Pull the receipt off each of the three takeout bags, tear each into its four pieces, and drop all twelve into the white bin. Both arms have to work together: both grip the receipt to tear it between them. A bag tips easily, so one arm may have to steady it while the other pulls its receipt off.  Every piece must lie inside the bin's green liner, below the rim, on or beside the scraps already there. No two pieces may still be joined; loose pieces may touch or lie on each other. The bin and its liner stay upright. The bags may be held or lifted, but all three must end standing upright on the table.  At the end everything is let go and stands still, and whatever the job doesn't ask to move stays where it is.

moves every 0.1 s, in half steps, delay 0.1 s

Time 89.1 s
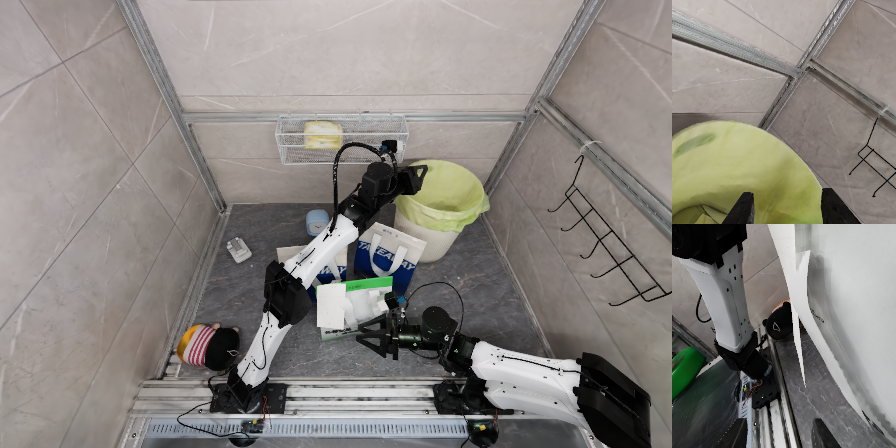C550 R516679308402513512517555582039 L562622401575498566554446436041

hold
R489504505
R479506508500502500500
R465508515
R454496517506502506500
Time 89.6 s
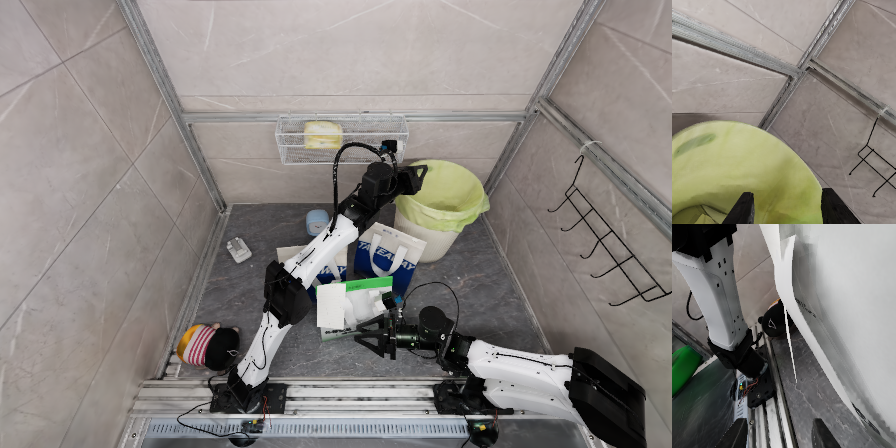C550 R515683309402516512519556581039 L562622401575498566554446436041

R451480516506500510500
R450464515509500514500
R452454506508498516500
R452456499505496516500
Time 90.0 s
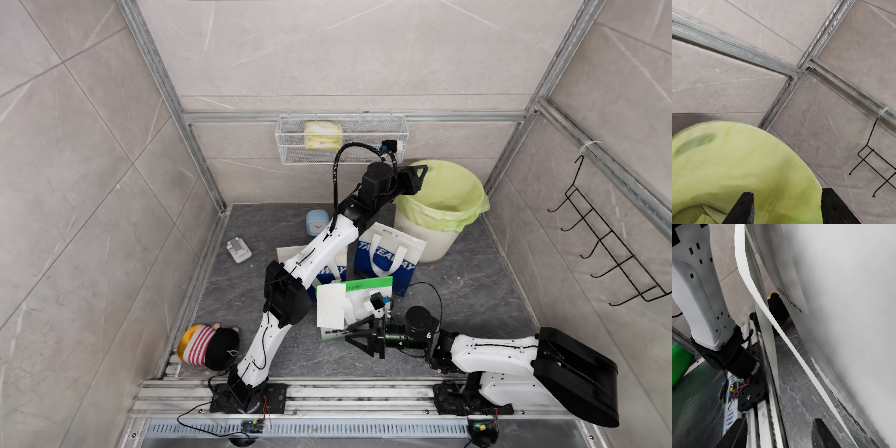C550 R509686311402517512520556581039 L562622401575498566554446436041

R458462493501494513500
R464464492500496512500
R473466495500498512500
R483470499499498510500
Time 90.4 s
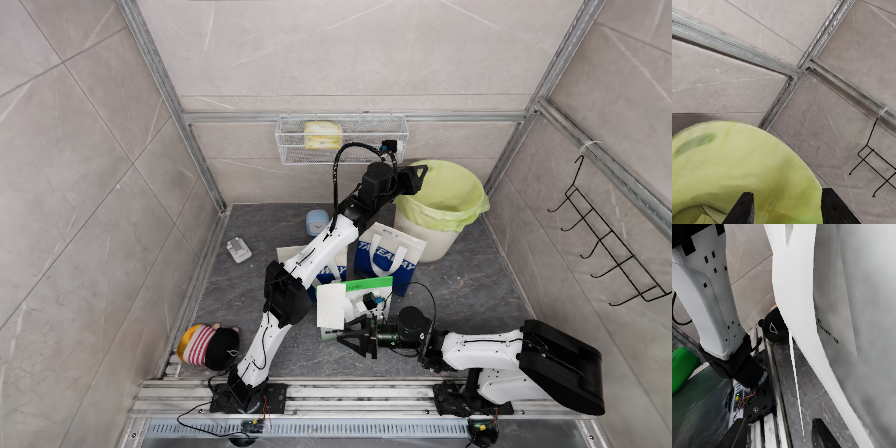C550 R503684309401513510516554583039 L562622401575498566554446436041

R488476503498500508461
R489478502497500507460
R489480502496500505481
R489482502
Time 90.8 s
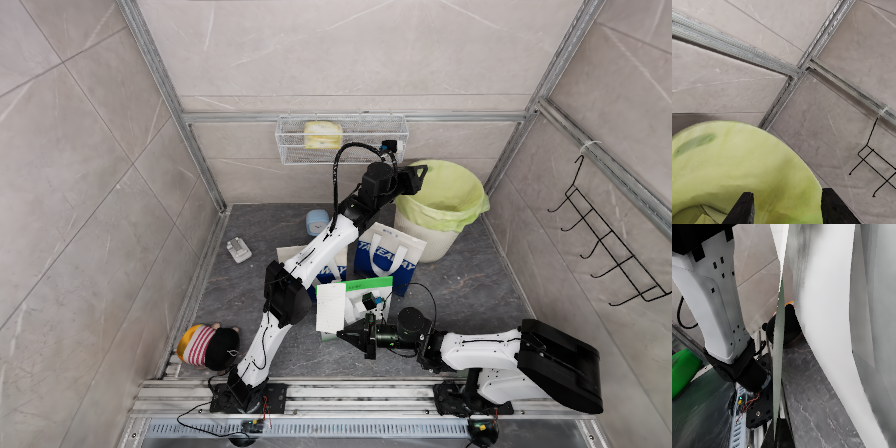C550 R503683309401512510515554583000 L562622401575498566554446436041

R490484504
R494490501
R499504498
R502514496
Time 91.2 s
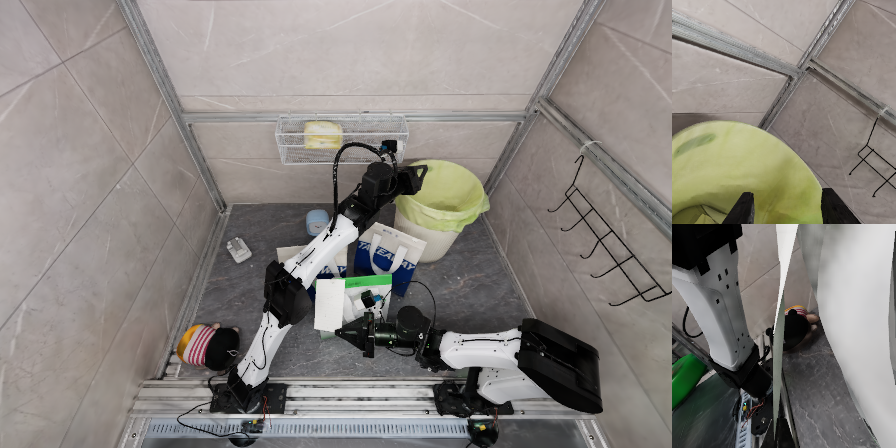C550 R502681309401510510514556581000 L562622401575498566554446436041

R504524495501500497500
R507530496
R514528482
R521524470502500499500
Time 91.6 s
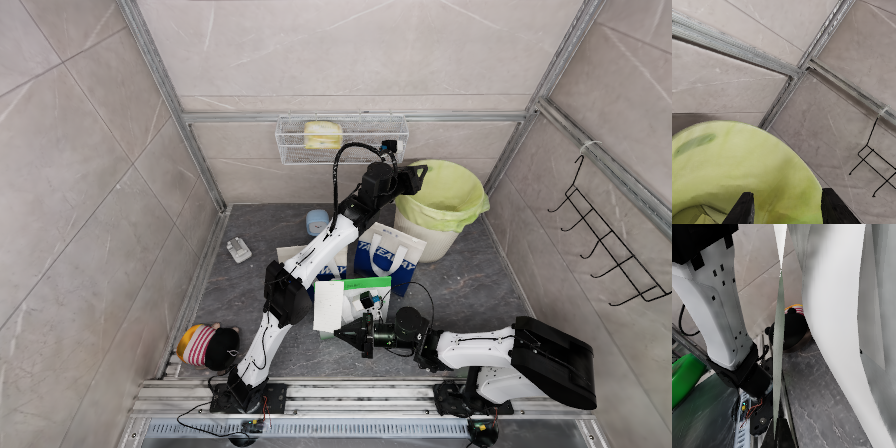C550 R501682310401510510514556582000 L562622401575498566554446436041

R521520470
R522518472
R524518478
R524518478499500494500
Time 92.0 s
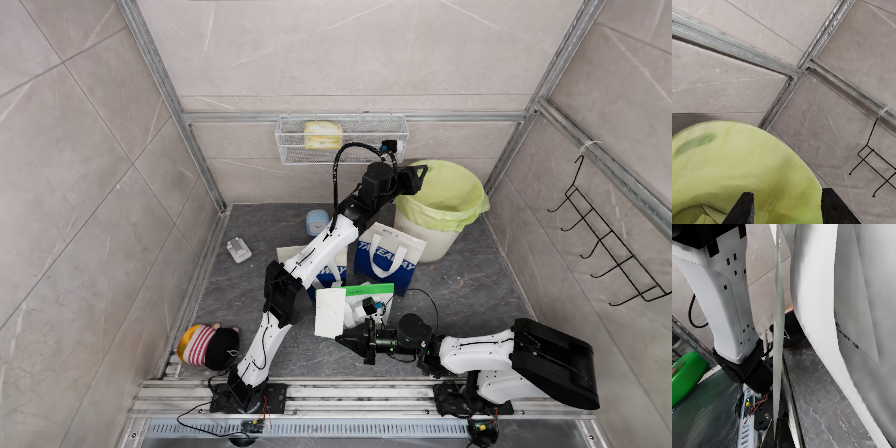C550 R502683306401509509512555582000 L562622401575498566554446436041

R525518480499500494500
R523520483499502491500
R523524481499502491500
R521526484499502491500
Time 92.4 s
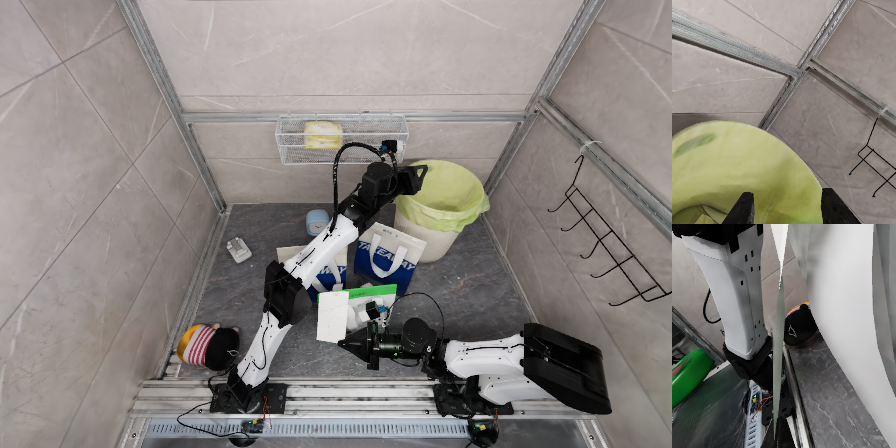C550 R504681303401507508511555583000 L562622401575498566554446436041

R520528490499504491500
R517528497497504492500
R517528497496504490500
R515526498497502492500
